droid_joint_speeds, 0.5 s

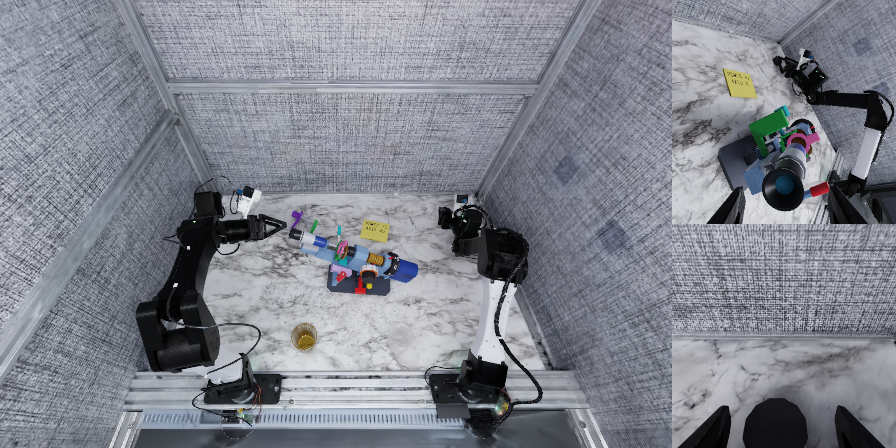R joints -12 142 81 47 -12 -2, 622 -402 44, 97 0 -24, 0 -100 1, 66. L joints 11 88 74 -43 68 2, 355 215 270, 37 -87 -31, -46 -47 76, 53. Camera -132 55 878, 63 0 -78, 0 -100 0

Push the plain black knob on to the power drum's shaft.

[0.00, 0.00, 0.00, 0.00, 0.00, 0.00, 0.30, 0.00, 0.00, 0.00, 0.00, 0.00, 0.00, 0.43]
